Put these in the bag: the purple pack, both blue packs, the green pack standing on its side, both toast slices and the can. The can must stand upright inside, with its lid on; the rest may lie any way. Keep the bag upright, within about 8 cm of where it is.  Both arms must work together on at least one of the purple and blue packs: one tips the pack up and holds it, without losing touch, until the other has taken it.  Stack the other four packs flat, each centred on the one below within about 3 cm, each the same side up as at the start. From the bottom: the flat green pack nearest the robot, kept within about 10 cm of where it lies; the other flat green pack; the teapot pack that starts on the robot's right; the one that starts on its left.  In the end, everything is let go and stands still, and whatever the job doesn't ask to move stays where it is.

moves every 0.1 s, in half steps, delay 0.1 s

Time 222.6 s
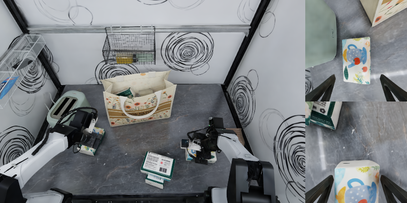C550 R551706346460590518507484598093 L425692355492590543595521476094

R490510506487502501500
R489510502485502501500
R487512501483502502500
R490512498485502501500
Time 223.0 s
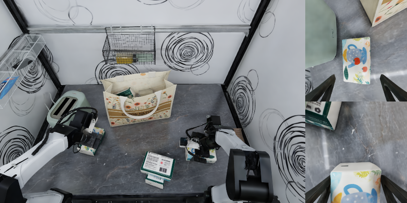C550 R550708346459591512507490599093 L425692355492590543595521476094

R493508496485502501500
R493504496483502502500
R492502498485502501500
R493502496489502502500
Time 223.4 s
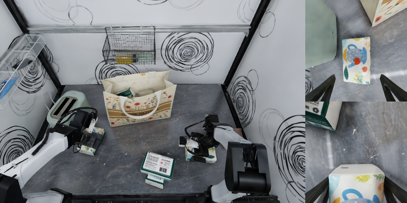C550 R550709346459591506507497600093 L425692355492590543595521476094

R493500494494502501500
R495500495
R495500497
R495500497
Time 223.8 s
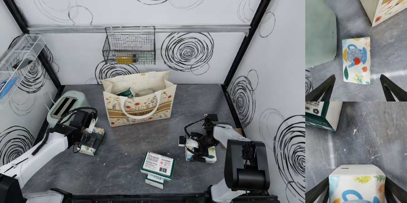C550 R550710346459591503507500600093 L425692355492590543595521476094

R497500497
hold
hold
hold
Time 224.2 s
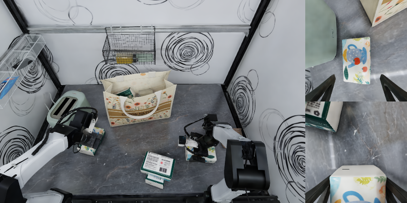C550 R549709346459591503508501600093 L425692355492590543595521476094

R498500500500500500494
R498500500500500500494
R500500500500500500489
R500500500500500500489
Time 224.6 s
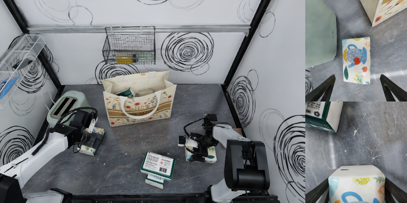C550 R549709346459591503508501600087 L425692355492590543595521476094

R500500500500500500489
R500500500500500500489
R500500500500500500489
R500500500500500500494
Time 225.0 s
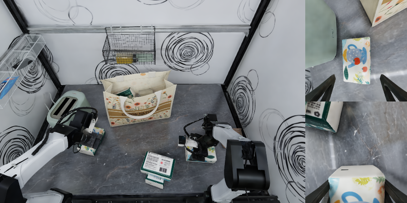C550 R549709346459591503508501600081 L425692355492590543595521476094

R500500500500500500494
R500466500500500500494
R500434500500500500504
R484396500502504500500
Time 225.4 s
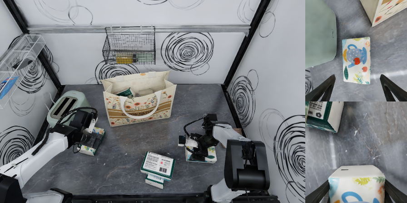C550 R549707346459591501508502600081 L425692355492590543595521476094

R468374497504508499500
R436378483500510500500
R416392474496516499500
R401410466492520500500
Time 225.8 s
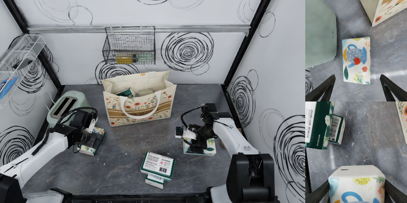C550 R542690347459591506508497600081 L425692355492590543595521476094

R399420466494524501500
R411436469496526501500
R422450473500526500500
R429460477500526500500
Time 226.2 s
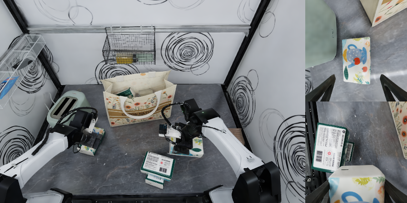C550 R524679341460591504511501599081 L425692355492590543595521476094

R453468491504522501500
R452468493505522503500
R443470489507520504500
R426466482509518506500
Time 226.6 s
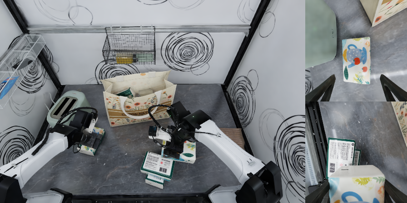C550 R515676335463593503518505598081 L425692355492590543595521476094

R440468494512514509500
R440474500512518509500
R433480496511520507500
R422480492513518507500
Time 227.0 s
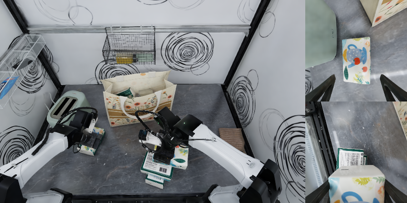C550 R506674329464593504522504597081 L425692355492590543595521476094

R432482500510516509500
R454500514510518511500
R466512521510516511500
R471520520512512509500
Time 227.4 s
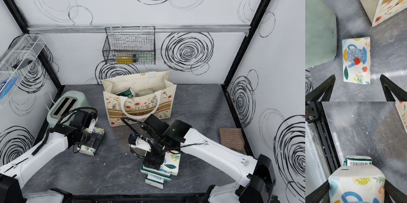C550 R498675326464593507527503596081 L425692355492590543595521476094

R476526513510508509500
R478522513508506508500
R479516518508506508500
R481510518510504509500
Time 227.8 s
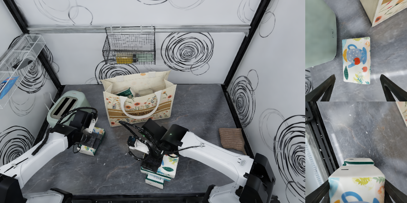C550 R497679325465593508530503595081 L425692355492590543595521476094

R482512516510502509500
R486514515508502508500
R486514515508502508500
R486506515508500508500
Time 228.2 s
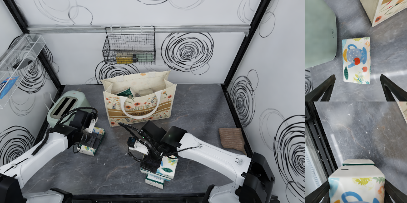C550 R496682325465593509530502595081 L425692355492590543595521476094

R486502515508500508500
R489500514508500508500
R489500512506500508500
R489500512507500506500
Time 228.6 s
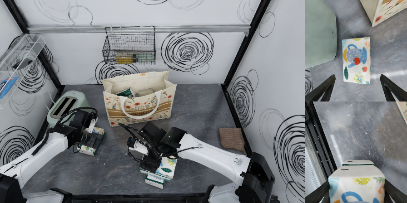C550 R496683326464593510530502595081 L425692355492590543595521476094

R489498512507500506500
R491498510507500506500
R494498509505500503500
R497498505
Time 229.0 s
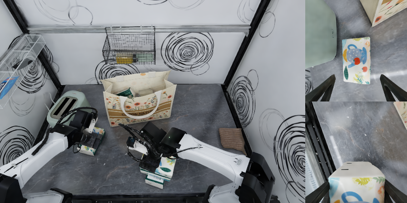C550 R495683327462592511531501595081 L425692355492590543595521476094

R497496503
hold
hold
hold
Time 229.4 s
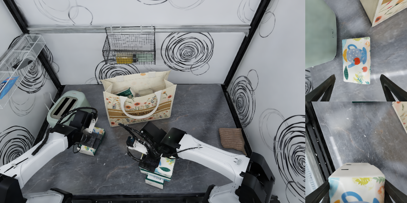C550 R494683327462592512531500595081 L425692355492590543595521476094

hold
R502498500500500500514
R502498500500500500514
R502498499500500500510
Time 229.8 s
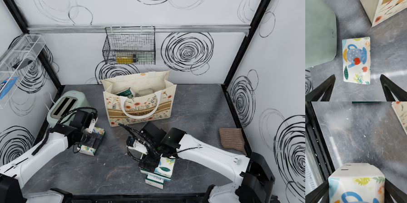C550 R494683327461591512531500595089 L425692355492590543595521476094

hold
hold
hold
R505482497 L496522507500498500500
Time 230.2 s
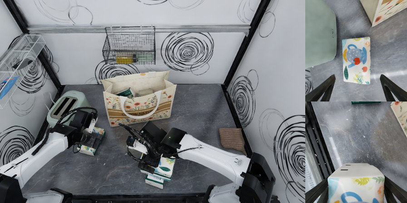C550 R494682327461591513531500595093 L425692355492590543595521476094

R509464496 L492544515500494500500
R513434497500502502500 L492558517500494500500
R514408501503504505500 L492558519500494500500
R515418499503504505500 L495538519502494499500
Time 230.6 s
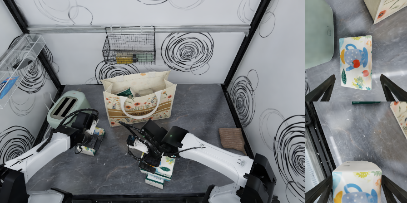C550 R495676327460591513531499595093 L424699356490591541595521477094

R527426515506516508500 L497526522505494497500
R538436530508528510500 L499526520504496499500
R530452528506526508500 L497524512
R528446539511528513500 L488518509
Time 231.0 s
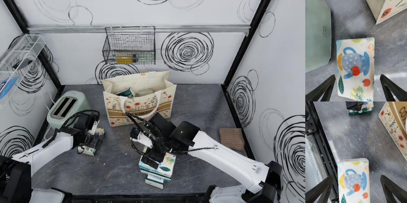C550 R499665329457588521538497592093 L424702358491590542595521478094

R529442550513532515500 L477512509
R526452545511528515500 L478510507
R526442554514530518500 L478510505
R525436559518532521500 L479510503
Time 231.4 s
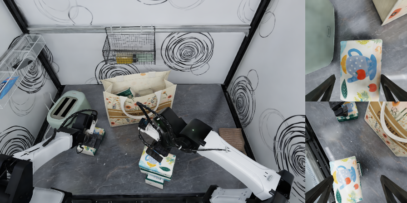C550 R504661334456585530549495587093 L421702360490589544596521480094

R518442554516528518500 L479510503
R521436558518530521500 L484512500
R524432563519532523500 L492514500499502498500
R521438558518528521500 L494516501
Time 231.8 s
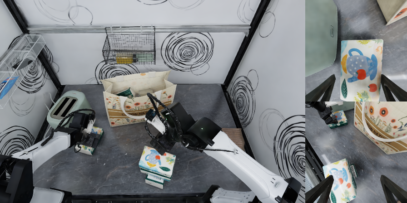C550 R508655341456580541560493579093 L419702360490589544596520480094

R525432561520530521500 L496520501496500491500
R526428564521532524500 L499526504495500485500
R522434556520528521500 L501526502495502486500
R526430562522530522500 L505530503494502482500
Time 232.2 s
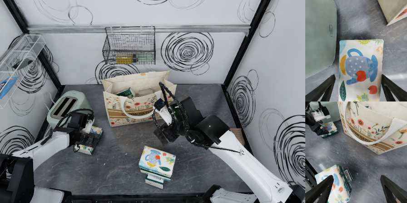C550 R514648350457572554573493568093 L418704361494590543597515481094

R529424567523532524500 L507532506493502478500
R525430559522528522500 L507528506495502478500
R529428560522530522500 L510522502496504481500
R525430557522528522500 L510514502498504483500
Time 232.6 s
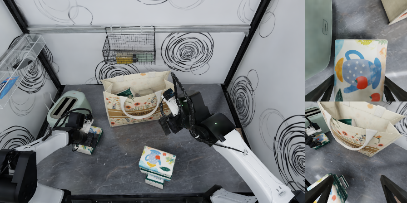C550 R519642357460566564582494557093 L418707362502592540598506481094

R527428558522528522500 L510512500497504485500
R520440546519522517500 L507512497496502489500
R515446541517518516500 L507510497497502493500
R514452538515516514500 L507510497497502493500
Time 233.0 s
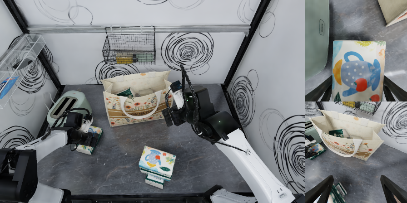C550 R522637362463560572587495549093 L418708362506591540598502481094

R516452539515516514500 L506510499497502495500
R512454536515516514500 L505510497
R511456533514514511500 L505508497
R509458533512512511500 L502504499
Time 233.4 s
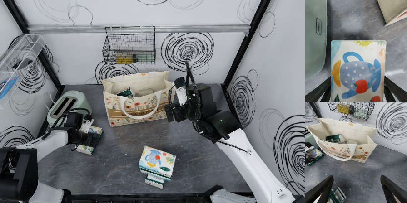C550 R525634365466555576590497543093 L419709362508592539598500480094

R511460533512512511500
R509462533512512511500
R508464529510512511500
R504468526510510509500
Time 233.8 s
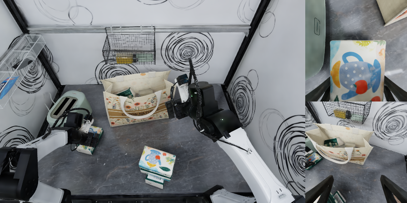C550 R526632367467553578592498540093 L419709362508592539598500480094

R503470521508508508500
R504474519509506506500
R502474519507506506500
R502474519507506506500
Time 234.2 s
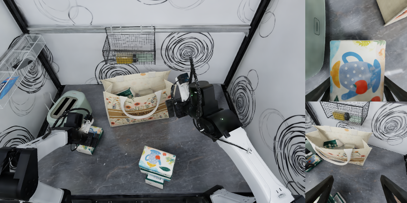C550 R526631368468552579592499539093 L419709362508592539598500480094

R502476517507506506500
R503480515507504506500
R502488509505502503500
R501492506
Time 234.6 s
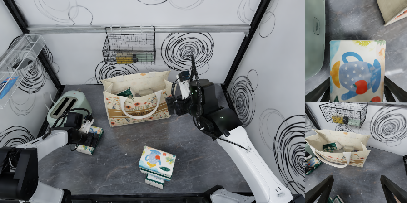C550 R527629369468549581593499537093 L419709362508592539598499480094

R498496501
hold
hold
hold
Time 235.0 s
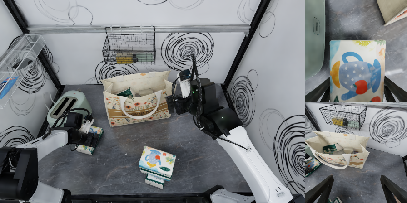C550 R527628370468548582593500536093 L419709362508592539598499480094

L498500500500500500495
L498500500500500500495
L500500500500500500490
L500500500500500500490
L500500500500500500490
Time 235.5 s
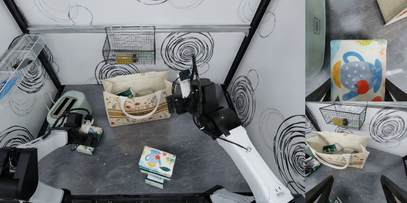C550 R527628370468548582593500536093 L419709362508592539598499480084

L500500500500500500490
L500500500500500500490
L500500500500500500490
L500500500500500500495
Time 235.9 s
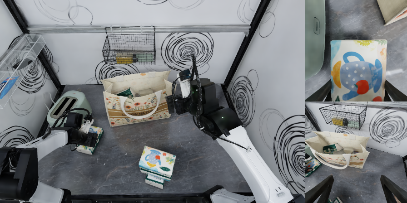C550 R527628370468548582593500536093 L419709362508592539598499480081

L500500500500500500495
L500464500500500500495
L500430500500500500505
L520390492502504500500
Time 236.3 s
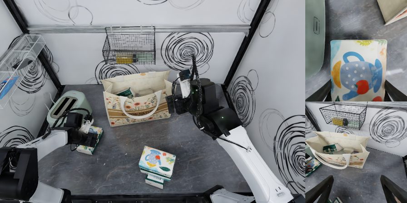C550 R527628370468548582593500536093 L419708361508593536598499480081

L539358491506506499500
L572362474506510499500
L595382455502510500500
L591418444496506501500
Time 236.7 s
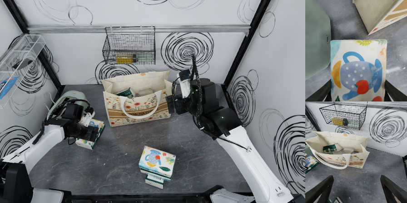C550 R527628370468548582593500536093 L429688360512591540596500472081

L575436446496500501500
L560440457500496502500
L539446472504494501500
L545442476507494497500
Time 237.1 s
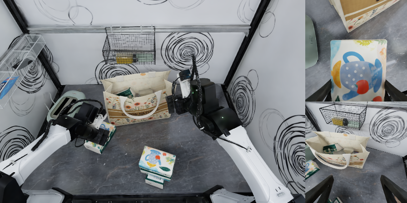C550 R527628370468548582593500536093 L441683352513593534594499466081

L551440475509496498500
L562434472509498496500
L550440479509498496500
L548444479509494496500
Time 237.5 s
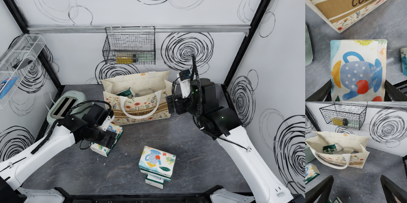C550 R527628370468548582593500536093 L452677347515593534592499461081

L551446475507496497500
L565444470507498497500
L550454479507496497500
L548458479507494497500
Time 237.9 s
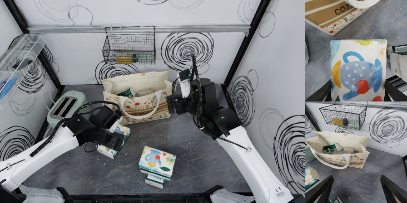C550 R527628370468548582593500536093 L461672342517592534591499458082

L551458475506496499500
L564450472507498497500
L552454479507498497500
L548458479507496497500
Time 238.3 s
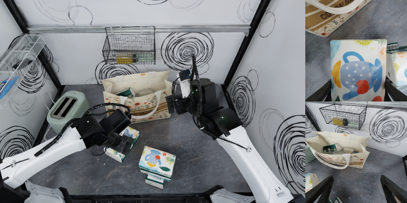C550 R527628370468548582593500536093 L473667336519592534589498454082

L551458475507496497500
L565454470509498498500
L551460475507496497500
L550464479507496497500
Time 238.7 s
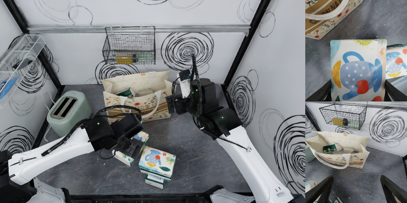C550 R527628370468548582593500536093 L481664332520592533588499452081

L553466478507496497500
L566462472509498498500
L555466476509498498500
L554472480507498497500
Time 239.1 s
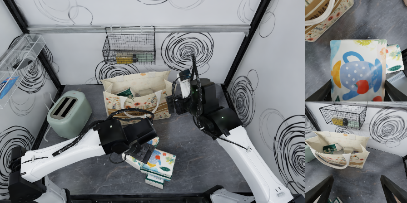C550 R527628370468548582593500536093 L492661327521592533586499449081

L557476485506496499500
L567476485506498499500
L557480485506500499500
L537500492
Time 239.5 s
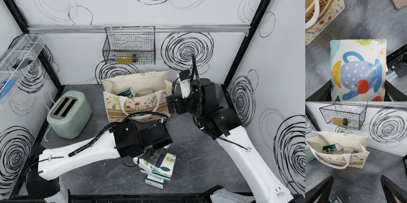C550 R527628370468548582593500536093 L503660323522592533585499447081

L518510502506496501500
L515514508506496501500
L519516508506496501500
L517514506506496499500
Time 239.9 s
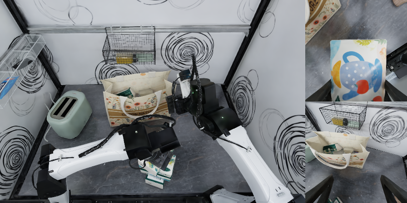C550 R527628370468548582593500536093 L506663322520593532584500446081

L513512505507496497500
L509508504507496496500
L507508504507496496500
L507504504507496496500
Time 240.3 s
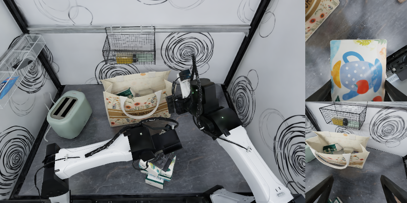C550 R527628370468548582593500536093 L508668323519593532584501446081

L503504503507496496500
L501500502507496496500
L500496502505498495500
L500492502505498497500
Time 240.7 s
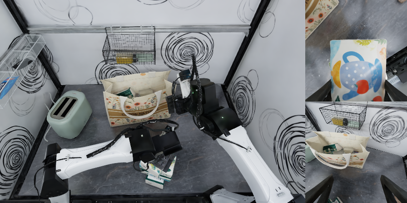C550 R527628370468548582593500536093 L508669323519593532584501446081

L500492502505498497500
L500492500
L500492500
L500492502
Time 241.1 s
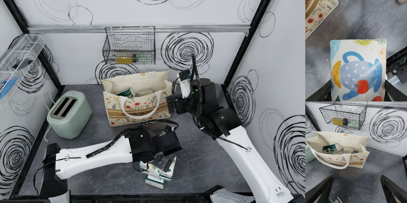C550 R527628370468548582593500536093 L508669323520592533584501446081

L500492502
L500494502
L498494501
L498494500
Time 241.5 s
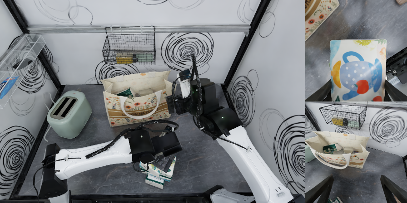C550 R527628370468548582593500536093 L508669323520592534585501447081

L498496500
L500496500
hold
L500498500500500500514
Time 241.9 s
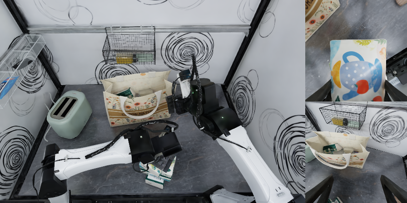C550 R527628370468548582593500536093 L508669323520592534585501447081

L500496500500500500513
L500498500500500500509
hold
hold
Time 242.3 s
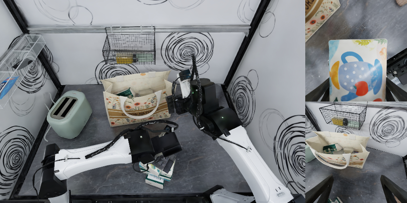C550 R527628370468548582593500536093 L508669323520592535585501447093

hold
L499478496
L496460493
L489430485
L476420478502500500500
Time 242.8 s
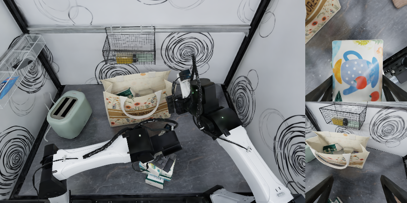C550 R527628370468548582593500536093 L508664323522591535585500447093

L446442483504500501500
L418472491508500502500
L402486499508498502500
L407486513511500496500
